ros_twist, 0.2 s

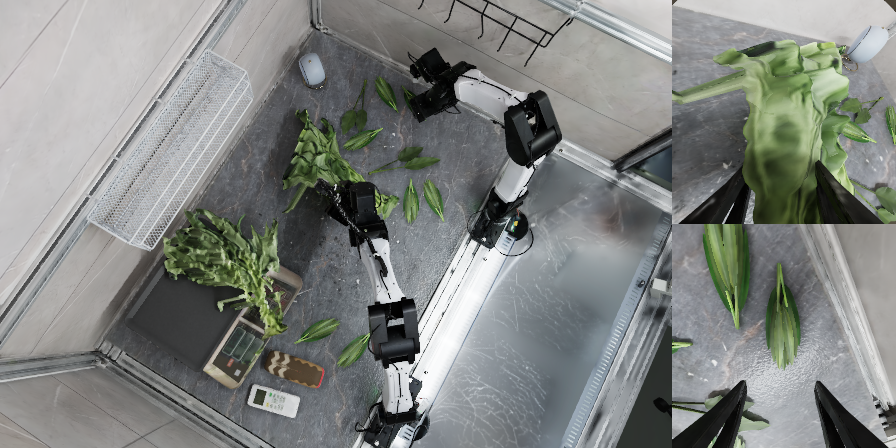R 320 -466 62, 16 -10 -98, -52 -85 0, 71. L 416 -111 80, 67 -30 -68, -14 -95 28, 59. Camera 235 199 1312, 11 -19 -98, -86 -50 0

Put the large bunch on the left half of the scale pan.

right_twist: {linear: {x: 0.000, y: 0.000, z: 0.000}, angular: {x: 0.00, y: 0.00, z: 0.00}}
right_gripper: {position: 0.070}
left_twist: {linear: {x: -0.064, y: 0.026, z: 0.066}, angular: {x: 0.11, y: 0.11, z: -0.07}}
left_gripper: {position: 0.019}
